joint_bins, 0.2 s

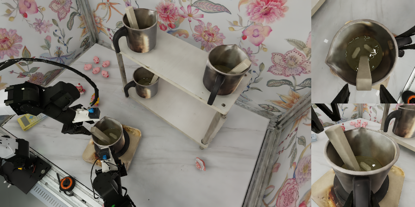R joints 68 70 15 35 23 8, 188 -20 126, 68 67 -31, 70 -71 1, 18. L joints -40 72 66 -55 10 18, 216 88 191, 25 -42 -87, -87 -49 -1, 44. Camera 51 -301 880, 47 28 -84, 51 -86 0

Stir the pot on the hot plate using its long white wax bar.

128 128 128 128 128 128 0 127 129 125 133 128 127 117
